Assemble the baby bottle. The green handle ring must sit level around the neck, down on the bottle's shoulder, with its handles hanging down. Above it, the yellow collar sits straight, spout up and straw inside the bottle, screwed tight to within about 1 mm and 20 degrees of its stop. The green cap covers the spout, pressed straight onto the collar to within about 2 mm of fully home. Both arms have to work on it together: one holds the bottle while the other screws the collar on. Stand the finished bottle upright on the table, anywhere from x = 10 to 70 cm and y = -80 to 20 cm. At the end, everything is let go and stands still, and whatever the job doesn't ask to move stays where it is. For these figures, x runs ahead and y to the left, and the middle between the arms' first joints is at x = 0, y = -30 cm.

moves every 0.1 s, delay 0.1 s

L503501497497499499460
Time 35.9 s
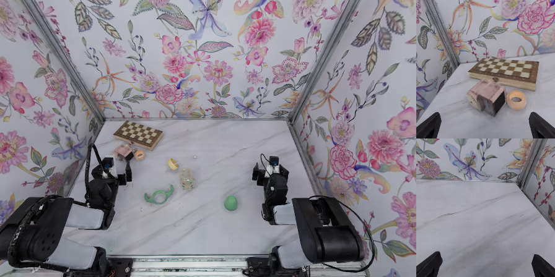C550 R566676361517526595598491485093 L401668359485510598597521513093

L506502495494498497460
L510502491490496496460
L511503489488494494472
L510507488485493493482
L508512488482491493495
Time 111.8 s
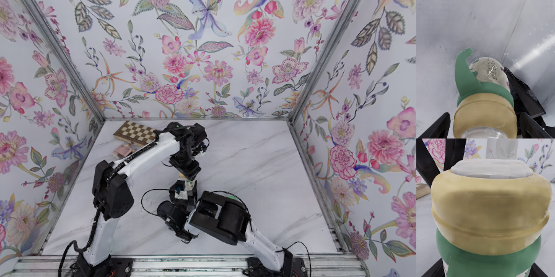C550 R477688348516508598599498484069 L476672346499600498574500432073

L500495500
L500493501
L500490501
L500492501501478499500
L501493502501457499500
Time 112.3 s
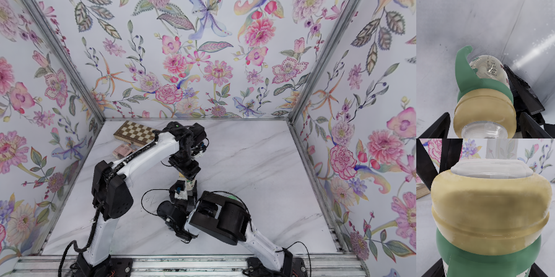C550 R477688348516508598599498484069 L476671346499600498576500434073

L502495503502440499500
L502495503502431500500
L502496503502426500500
L502496503502424499500
L502498502501444499500
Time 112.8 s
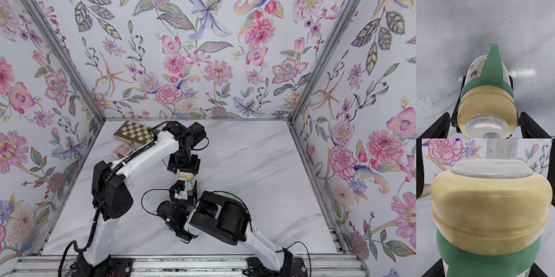C550 R477688348516508598599498484069 L476670345499600499600501505073

L502498502501464499500
L502498502501481499500
L502498502501490499500
L502498502501494499500
L502498502501496499500
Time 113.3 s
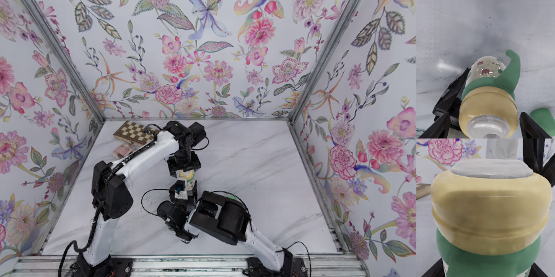C550 R477688348516508598599498484069 L476670345499600499594501533073

L502498502
L502498502
L502498502
hold
hold
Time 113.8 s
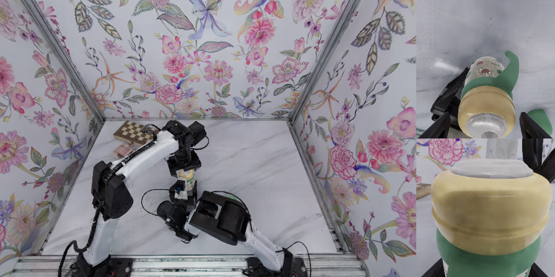C550 R477688348516508598599498484069 L477670346500600500593500536073

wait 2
L500504500
L500507501
L500507501
L499507500499501501477
L498507499498500501477
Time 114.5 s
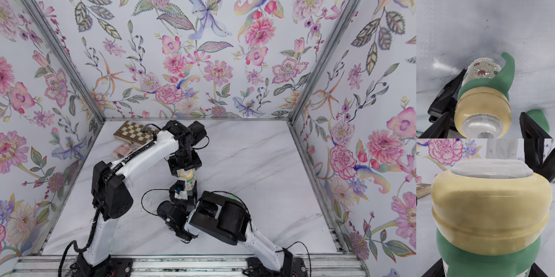C550 R477688348516508598599498484069 L477670346501600501593498536063

L498506498498500501487
L499506499499500501494
L499506500499501501494
L499506500499500501494
L499508499499500501504
L499511499
L499511499499513501500
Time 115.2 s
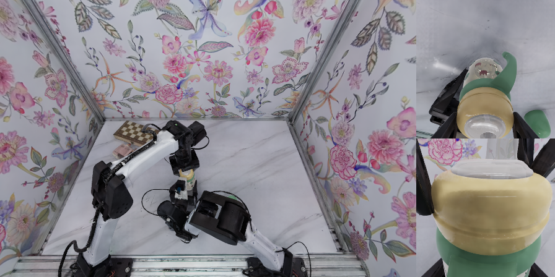C550 R477688348516509598599498484069 L477670346501600501593499536056

L499510499498525501500
L499510499498536502500
L499510499498541502500
L499510500498544502500
L499510499498545502500
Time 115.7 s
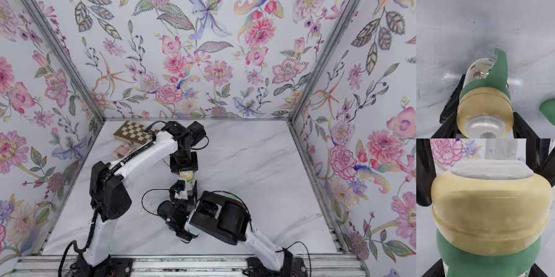C550 R477688348516509598599498484069 L477670346501600502600499500056

L499510499498546502500
L499510499498546502500
L498510499498546502500
L498510499498546502500
L498510499498534502500
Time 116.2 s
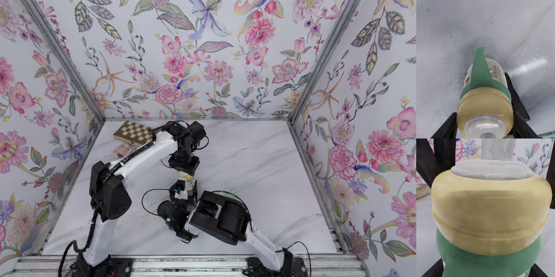C550 R477688348517508598599498483069 L477670347502600501588498452056

L498510499498524503500
R496499501 L496511498498522504500
R495500501500498502490 L495510498498521505500
R495500501500498502490 L494511498498520505518
R495500501500498502490 L494511498498520505518
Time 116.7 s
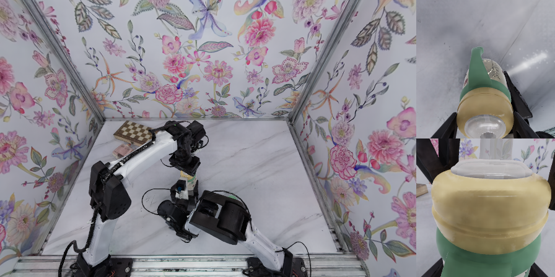C550 R478688349518508598598497482069 L478670347504600501583497444062

R496500500 L495510498498514505512
L497508499499507504500
L498507499499502503500
R502500499 L499505499
R503500499 L500500499
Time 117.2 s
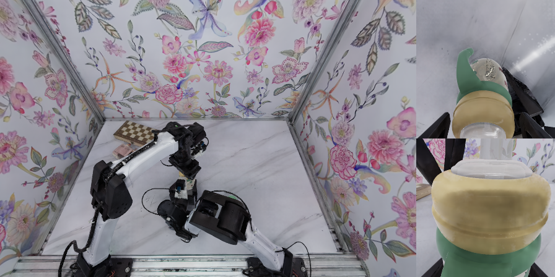C550 R477688349515509598599499485069 L476672347500600500574500432073

R502500499 L500496499499497500500
R502500499 L501496499499477500500
R502500499 L502495500500457499500
R502500499 L503494501501440499500
R503500499 L504494502502431498500
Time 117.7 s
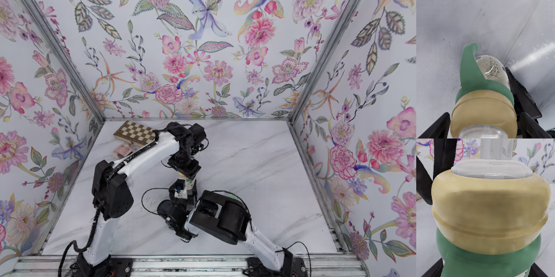C550 R476688349515509598599498485069 L476673346499600498589500454073

R503500499 L504494502502426498500
R503500499 L504494502502424498500
R502500499 L504494502502444498500
L504494502502463498500
L504494502502480498500
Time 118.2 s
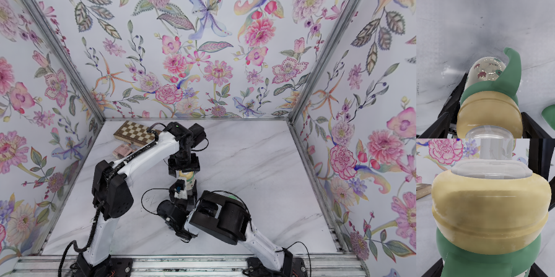C550 R477688349516509598599498484069 L476673346499600498597502524073

L504494502502488498500
L504494502502492498500
L504494502502494498500
L503494502502496498500
L503495502
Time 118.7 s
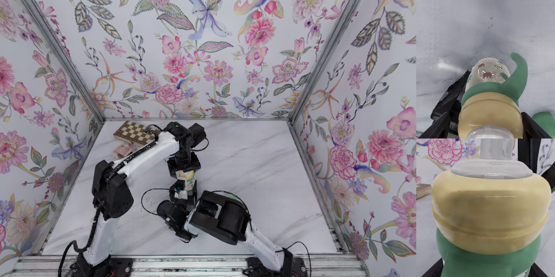C550 R477688349517508598599498484069 L476672346499600499594501534073

L502496502
L502496502
L502497501
L501498500
hold
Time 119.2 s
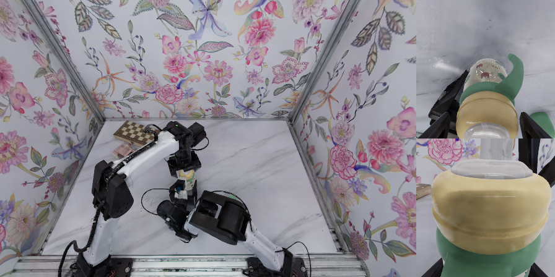C550 R477688349517508598599498484069 L477672346500600500594500535073

hold
hold
hold
L500498499
L499498499
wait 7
L500498499
L500497499
L500498500499500500477
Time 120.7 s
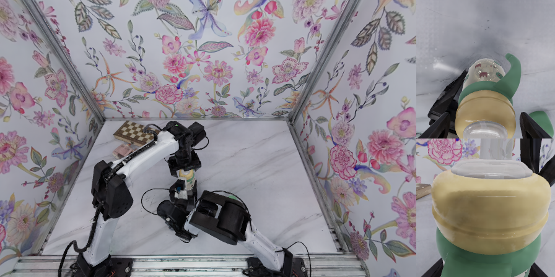C550 R477688348517508598599498484069 L477671346500600500594499534073

L500498500499500500477
L500498501500500500487
L500499500500500501491
L500499500500500501491
L500499500500500501491
L499501501
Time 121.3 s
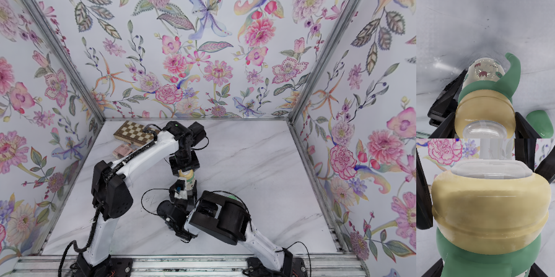C550 R477687348516508598599498484069 L477671346501600500594499534059

L499504501
L499504501500512501490
L500504500500525501490
L500500500500500500490
R498501501 L500500500500500500490
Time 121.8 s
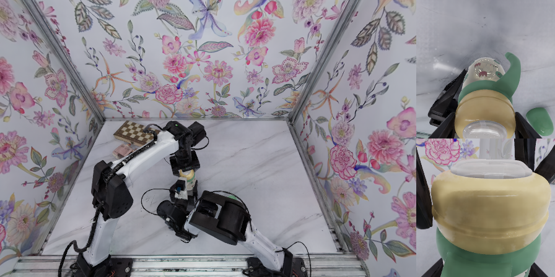C550 R478687348519508598598497481069 L478671346503600499595498531059

R496501501500497502490
R497501501
R497501501
R497501501
R498501500
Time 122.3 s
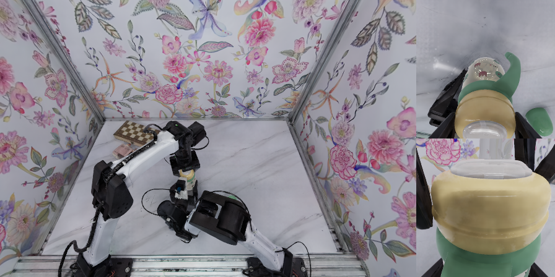C550 R478687348518508598598498483069 L478671346502600499595498533059

R498501500
hold
hold
L500500500500502500517
L500500500500502500517
